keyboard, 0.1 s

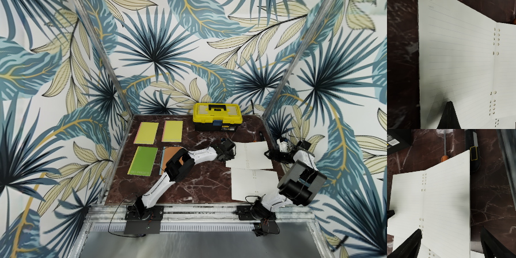R 496 810 440, -24 80 54, 93 35 -9, 79. L 259 888 472, 55 78 29, 83 -55 -8, 0. Camera 906, 1 78 63, 100 -1 0

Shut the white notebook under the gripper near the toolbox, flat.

R> a2 f6 w1 j2 L> a6 f13 s5 k1 j2
